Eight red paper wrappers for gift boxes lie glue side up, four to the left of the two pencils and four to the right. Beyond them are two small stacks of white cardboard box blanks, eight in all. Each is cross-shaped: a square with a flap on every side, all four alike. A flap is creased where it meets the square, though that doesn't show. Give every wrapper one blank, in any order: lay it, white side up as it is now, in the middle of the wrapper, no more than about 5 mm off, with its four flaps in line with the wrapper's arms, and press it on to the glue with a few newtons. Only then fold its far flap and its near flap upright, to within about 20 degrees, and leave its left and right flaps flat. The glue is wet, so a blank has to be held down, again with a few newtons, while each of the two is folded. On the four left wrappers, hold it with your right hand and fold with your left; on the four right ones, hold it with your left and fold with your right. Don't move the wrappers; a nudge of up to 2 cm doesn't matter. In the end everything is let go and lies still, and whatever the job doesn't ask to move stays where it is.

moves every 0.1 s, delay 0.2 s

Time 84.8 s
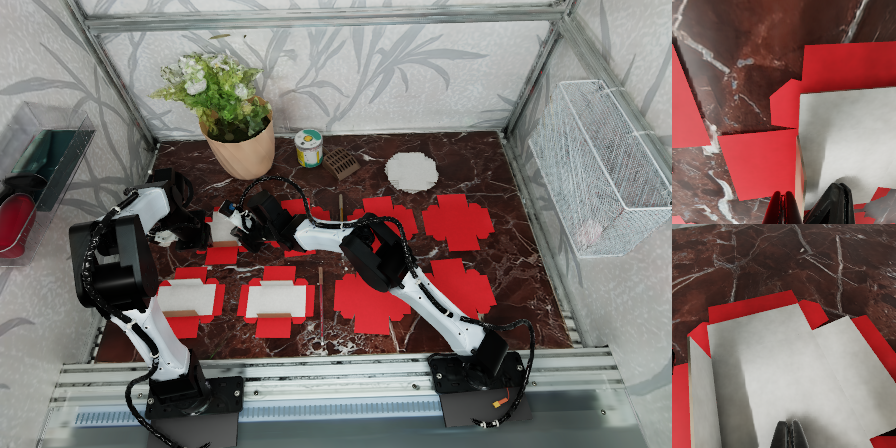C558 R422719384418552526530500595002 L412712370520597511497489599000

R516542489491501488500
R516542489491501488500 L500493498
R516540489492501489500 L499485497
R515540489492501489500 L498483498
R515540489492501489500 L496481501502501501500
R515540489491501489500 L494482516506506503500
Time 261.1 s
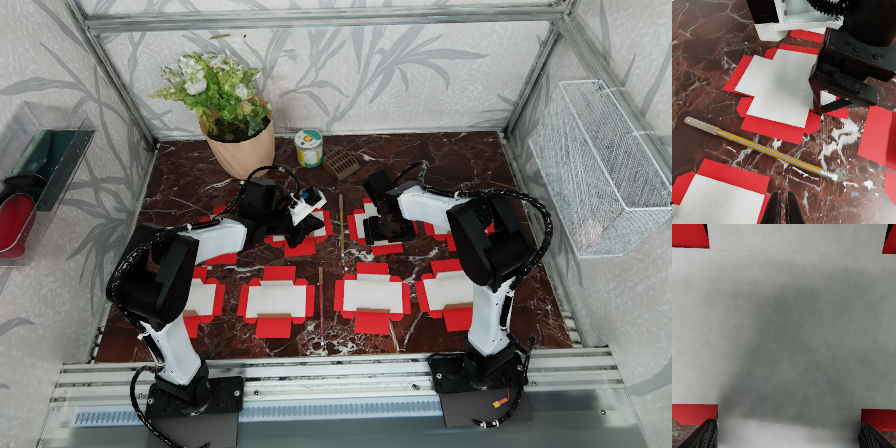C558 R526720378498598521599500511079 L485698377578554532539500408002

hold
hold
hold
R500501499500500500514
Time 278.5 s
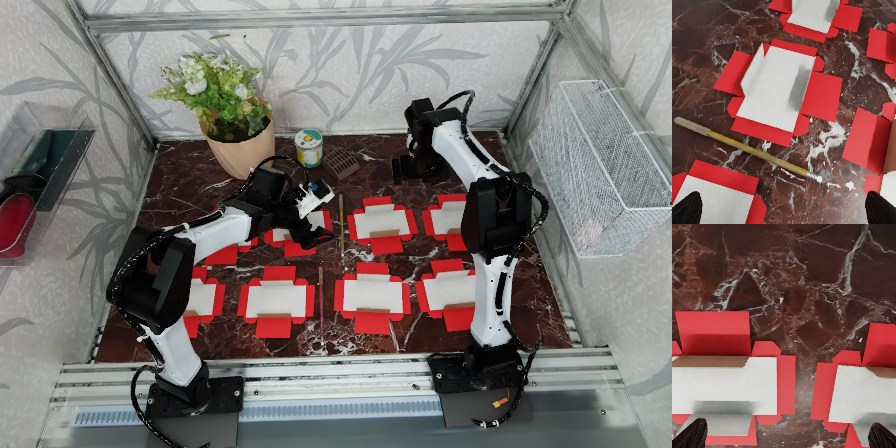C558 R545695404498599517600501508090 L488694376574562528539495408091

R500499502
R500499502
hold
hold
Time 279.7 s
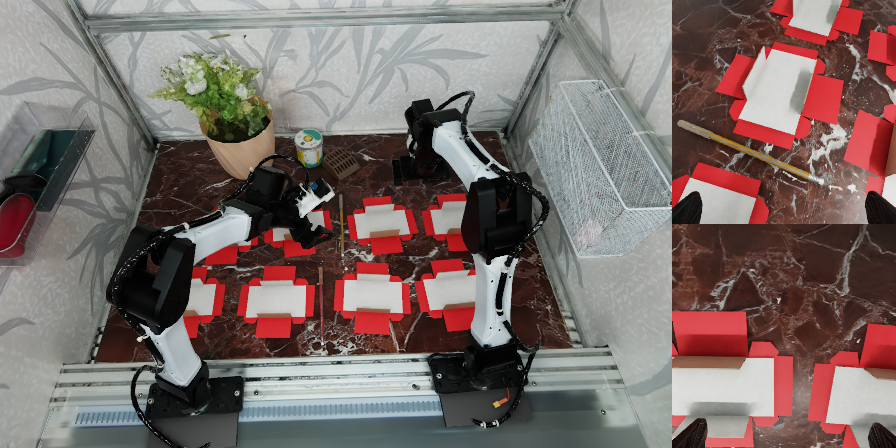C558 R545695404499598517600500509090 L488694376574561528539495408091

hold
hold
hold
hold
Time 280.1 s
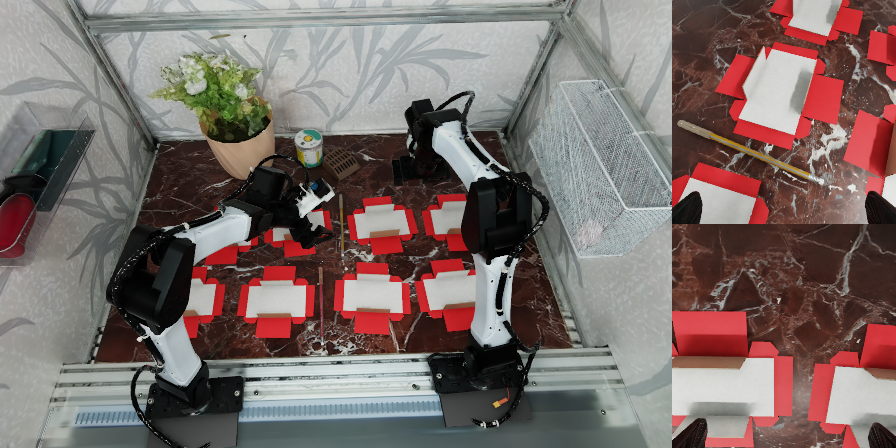C558 R545695404499598517600500509090 L488694376574561528539495408091

done
